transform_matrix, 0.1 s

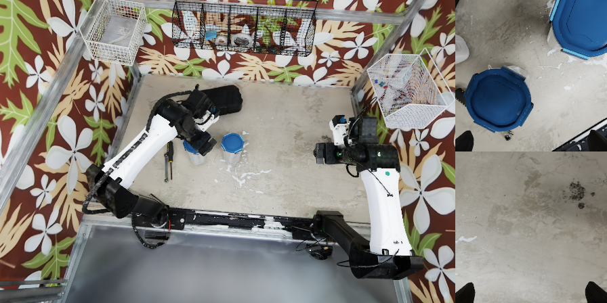R 221 -284 238, 50 7 -86, 15 -99 0, 93. L 240 161 215, 24 -15 -96, -61 -79 -3, 93. Camera -178 43 944, 47 2 -88, 7 -100 2
right matrix: 0.854 0.147 0.499 0.221 0.129 -0.989 0.070 -0.284 0.503 0.005 -0.864 0.238; gripper: 0.093
left matrix: 0.755 -0.610 0.243 0.240 -0.593 -0.792 -0.147 0.161 0.282 -0.033 -0.959 0.215; gripper: 0.093

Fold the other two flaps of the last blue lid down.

right matrix: 0.855 0.147 0.498 0.221 0.129 -0.989 0.070 -0.284 0.503 0.005 -0.864 0.238; gripper: 0.094
left matrix: 0.850 -0.305 0.430 0.230 -0.282 -0.952 -0.119 0.241 0.446 -0.020 -0.895 0.231; gripper: 0.094
